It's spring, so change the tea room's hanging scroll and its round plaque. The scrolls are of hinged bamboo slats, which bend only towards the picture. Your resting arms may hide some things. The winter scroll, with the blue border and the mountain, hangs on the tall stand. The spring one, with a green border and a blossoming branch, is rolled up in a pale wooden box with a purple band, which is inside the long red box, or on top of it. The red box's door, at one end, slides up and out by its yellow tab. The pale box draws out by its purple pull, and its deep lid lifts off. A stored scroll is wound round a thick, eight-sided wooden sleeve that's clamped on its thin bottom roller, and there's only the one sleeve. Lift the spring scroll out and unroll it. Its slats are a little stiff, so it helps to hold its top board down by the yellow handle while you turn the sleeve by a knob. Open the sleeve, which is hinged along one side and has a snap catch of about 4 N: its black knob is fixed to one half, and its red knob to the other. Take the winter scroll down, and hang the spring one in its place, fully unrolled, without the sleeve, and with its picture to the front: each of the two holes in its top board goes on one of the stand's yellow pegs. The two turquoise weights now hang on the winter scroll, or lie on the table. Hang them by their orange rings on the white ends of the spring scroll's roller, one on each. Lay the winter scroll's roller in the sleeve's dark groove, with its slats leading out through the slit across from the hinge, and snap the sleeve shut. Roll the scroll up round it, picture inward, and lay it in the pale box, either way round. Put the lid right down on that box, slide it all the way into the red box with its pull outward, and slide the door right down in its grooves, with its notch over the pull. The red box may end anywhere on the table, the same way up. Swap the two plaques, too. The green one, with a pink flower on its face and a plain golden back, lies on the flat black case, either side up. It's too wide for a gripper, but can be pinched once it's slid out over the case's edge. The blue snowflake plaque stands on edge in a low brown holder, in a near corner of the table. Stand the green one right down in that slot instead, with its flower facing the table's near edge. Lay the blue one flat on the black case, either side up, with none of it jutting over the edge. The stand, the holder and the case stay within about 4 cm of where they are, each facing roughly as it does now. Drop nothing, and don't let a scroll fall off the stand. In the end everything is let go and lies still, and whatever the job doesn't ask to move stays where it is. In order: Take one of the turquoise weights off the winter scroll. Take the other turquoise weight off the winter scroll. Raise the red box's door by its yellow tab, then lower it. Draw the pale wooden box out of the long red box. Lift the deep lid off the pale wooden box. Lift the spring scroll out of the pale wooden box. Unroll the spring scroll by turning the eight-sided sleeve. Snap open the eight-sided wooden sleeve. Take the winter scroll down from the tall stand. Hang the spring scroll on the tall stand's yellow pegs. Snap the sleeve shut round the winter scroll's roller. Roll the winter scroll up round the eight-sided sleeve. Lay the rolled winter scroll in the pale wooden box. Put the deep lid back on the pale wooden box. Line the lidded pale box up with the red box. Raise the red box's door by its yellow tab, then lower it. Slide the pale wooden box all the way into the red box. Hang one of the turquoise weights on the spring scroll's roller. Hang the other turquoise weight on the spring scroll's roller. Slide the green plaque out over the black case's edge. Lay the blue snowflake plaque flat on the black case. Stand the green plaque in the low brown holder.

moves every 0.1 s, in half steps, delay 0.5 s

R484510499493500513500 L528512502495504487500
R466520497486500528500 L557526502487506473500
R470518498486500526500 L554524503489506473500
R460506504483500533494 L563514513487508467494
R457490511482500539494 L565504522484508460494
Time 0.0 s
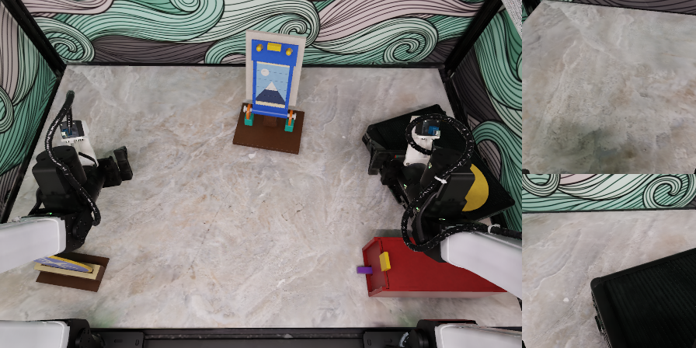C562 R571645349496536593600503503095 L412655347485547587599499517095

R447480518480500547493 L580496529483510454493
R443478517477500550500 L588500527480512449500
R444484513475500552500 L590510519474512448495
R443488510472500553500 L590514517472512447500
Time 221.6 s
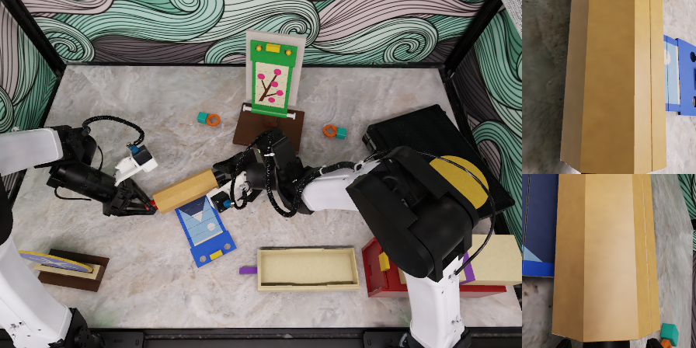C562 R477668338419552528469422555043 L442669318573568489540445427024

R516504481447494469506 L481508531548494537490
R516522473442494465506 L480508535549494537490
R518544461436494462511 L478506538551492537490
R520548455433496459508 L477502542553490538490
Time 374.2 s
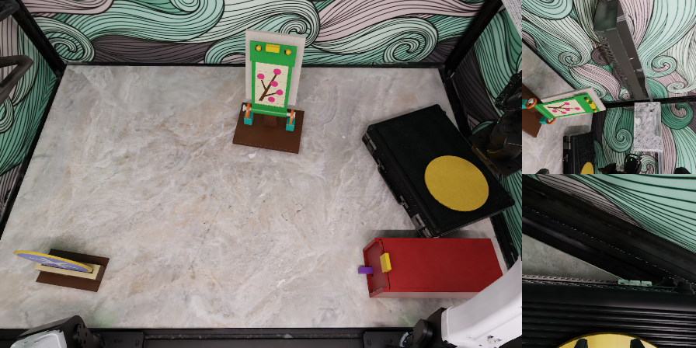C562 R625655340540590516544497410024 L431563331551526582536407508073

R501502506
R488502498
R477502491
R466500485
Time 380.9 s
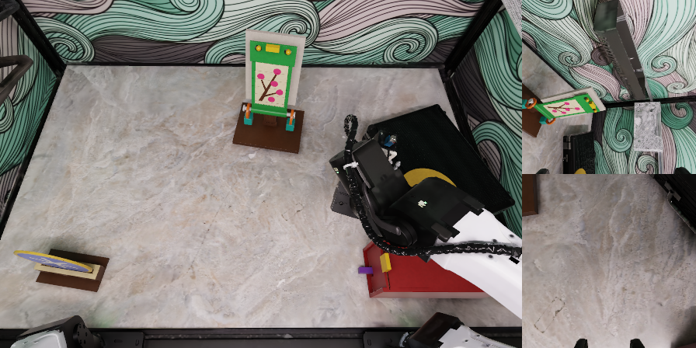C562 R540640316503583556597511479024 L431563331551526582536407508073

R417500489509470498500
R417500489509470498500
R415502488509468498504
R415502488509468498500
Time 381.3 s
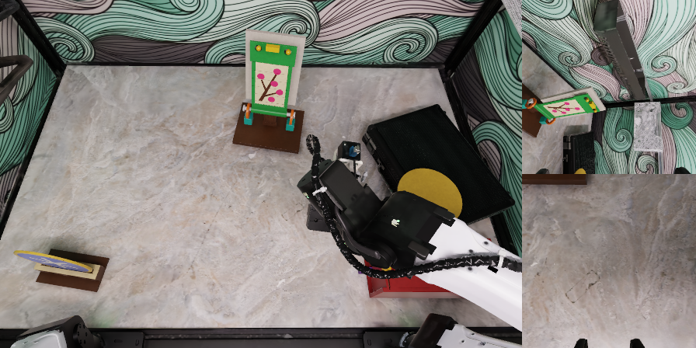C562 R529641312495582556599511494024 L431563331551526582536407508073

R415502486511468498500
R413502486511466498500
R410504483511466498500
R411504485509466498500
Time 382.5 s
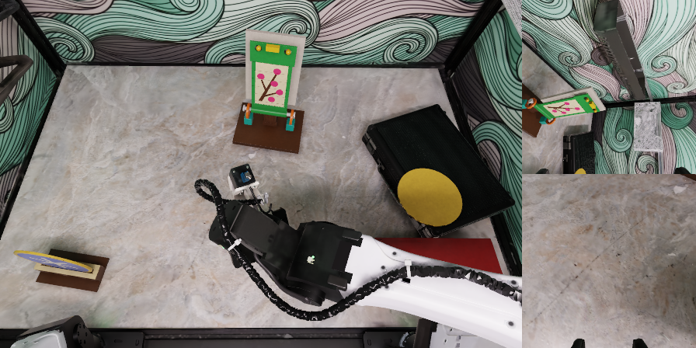C562 R487640301463575554588510546027 L431563331551526582536407508073

R406508472510460502500
R406508472509460504500
R404508472509458504500
R406510472507460504500
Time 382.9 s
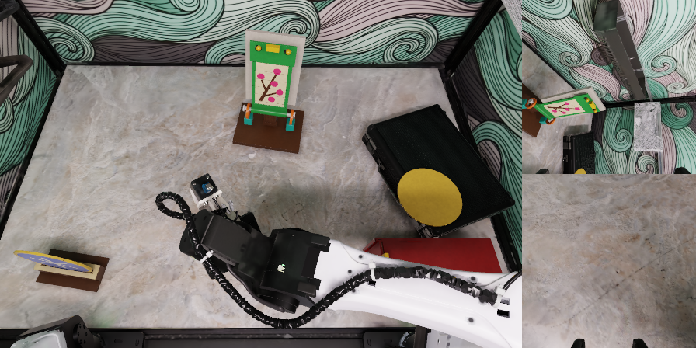C562 R474639297454573550579509560027 L431563331551526582536407508073

R404512470507458504500
R403512467509458504500
R409514469509460504500
R407514466509458504500
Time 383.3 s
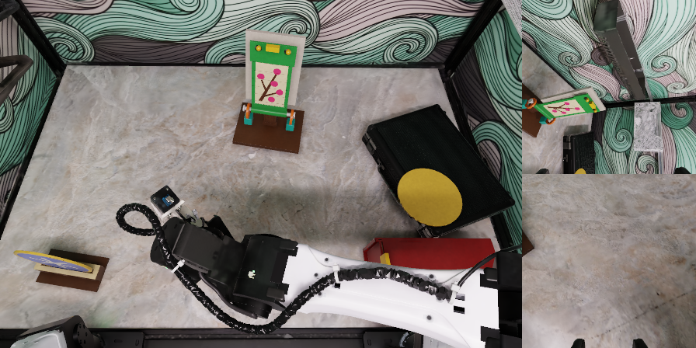C562 R461639293444570544567507574027 L431563331551526582536407508073

R409516467509460504500
R415516468509462504500
R436518472505470503500
R447518479506472501500
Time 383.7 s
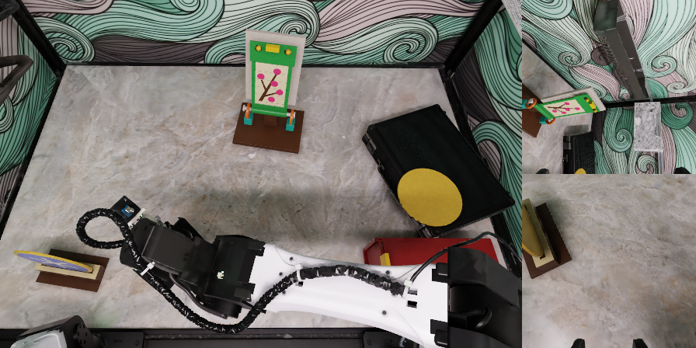C562 R447639289435567536553505585027 L431563331551526582536407508073

R452518484504476501500
R451518488504476503500
R458522487504478501500
R464524488502482500500
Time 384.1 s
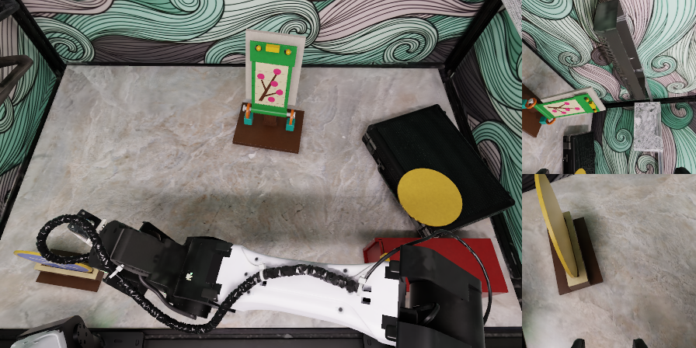C562 R436639286428564528538503592027 L431563331551526582536407508073

R467524491502484500500
R471524492502484500500
R471524492502486498500
R471526492502486498500
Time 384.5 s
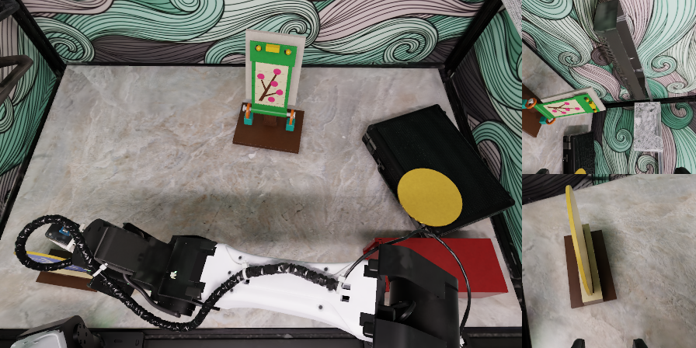C562 R430638284425562523530501595027 L431563331551526582536407508073

R477526495500488498500
R485530493498490498500
R491532494499492496500
R493532496499494496500
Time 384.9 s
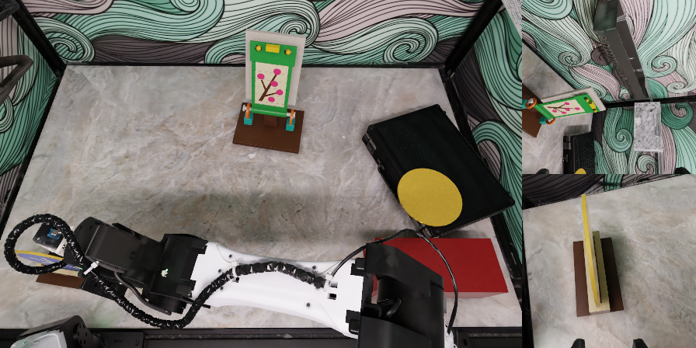C562 R426637284423561520525500597027 L431563331551526582536407508073

R493532496499494496500
R493532496499494496500
R495528497498494498500
R496516499
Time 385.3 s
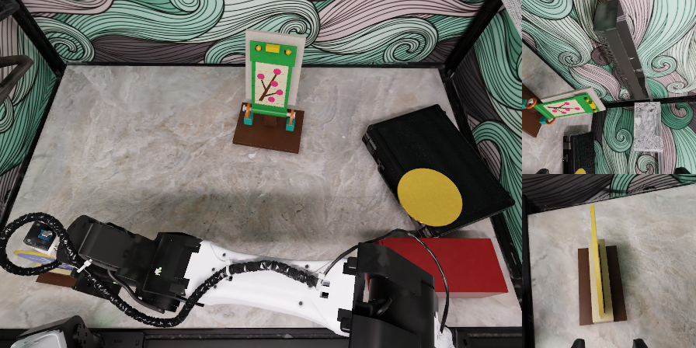C562 R424637283422560519523499597027 L431563331551526582536407508073

R496502501
R498498502
R500500500
hold
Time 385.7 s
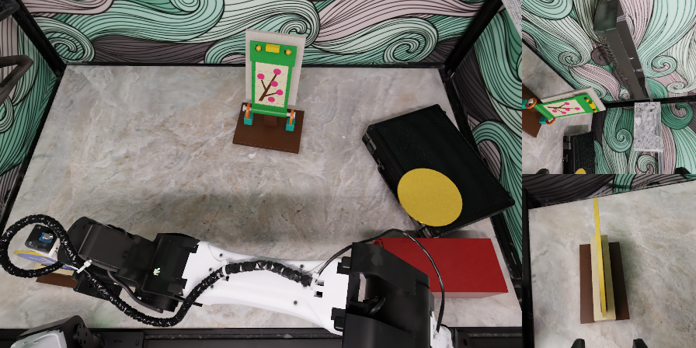C562 R424641283423562517521499598027 L431563331551526582536407508073

hold
R504504501
R504506501
R504506501
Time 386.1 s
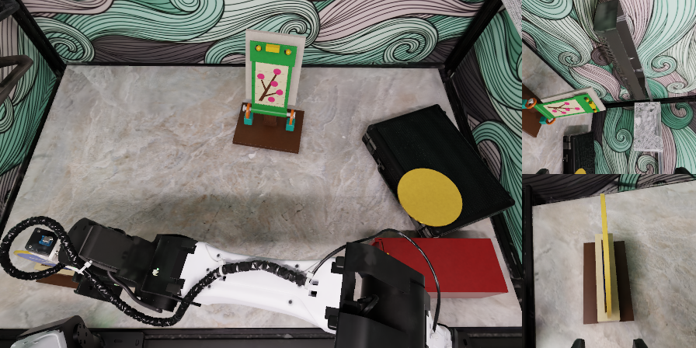C562 R423640282422561515519500598027 L431563331551526582536407508073

R504506499
R502506500
R502504500
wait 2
R481512502500498498500
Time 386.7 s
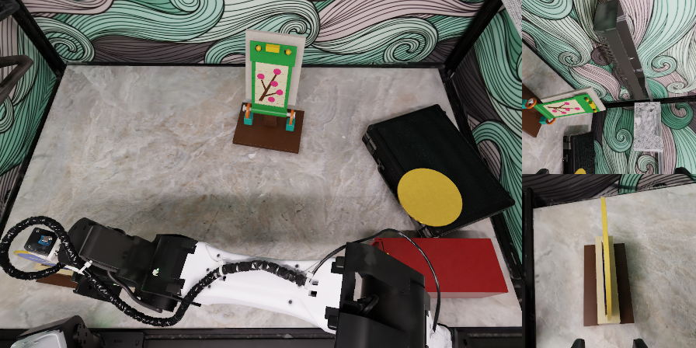C562 R423640282422561515519500598028 L431563331551526582536407508073

R466522505500494498500
R455526509500492498500
R468516506500492500500
R474506507500494500500
R476498507
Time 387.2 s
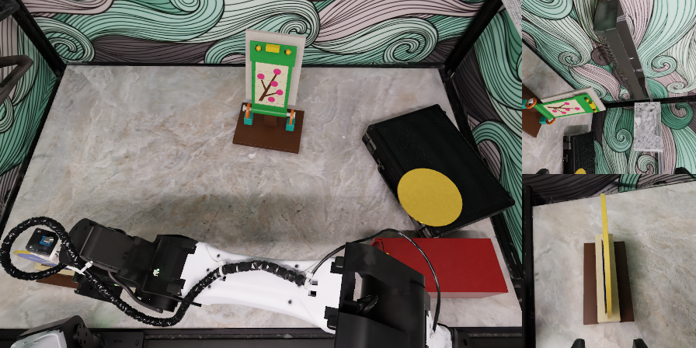C562 R423641282422561515519500598028 L431563331551526582536407508073

R472496508502496502500
R476504505
R485504505
R487502505
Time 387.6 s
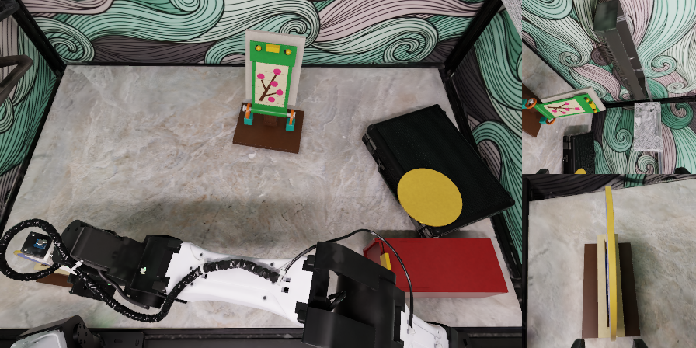C562 R418647282423563513516500599028 L431563331551526582536407508073

R485500505
R483500505
R483502505
R487500503
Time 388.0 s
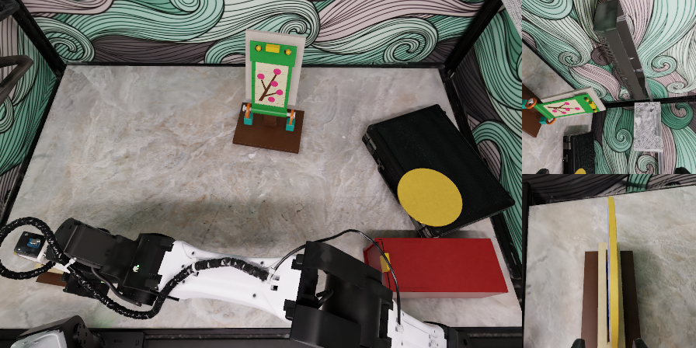C562 R414648283422562512515499599028 L431563331551526582536407508073

R491496502
R493492503
R493490503
R493490503
